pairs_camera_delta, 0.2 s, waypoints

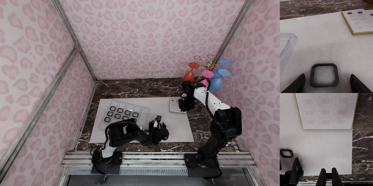R 312 126 851, -4 63 77, 98 15 -8, 12. L 142 230 905, 26 -39 88, 96 18 -20, 75. Camera 887, -5 -61 -79

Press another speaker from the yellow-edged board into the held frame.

R: position x=+0 y=+0 z=+0 grip=-12 | L: position x=-2 y=-3 z=+4 rotation rx=+1.5 ry=-1.4 rz=-1.5 grip=+1
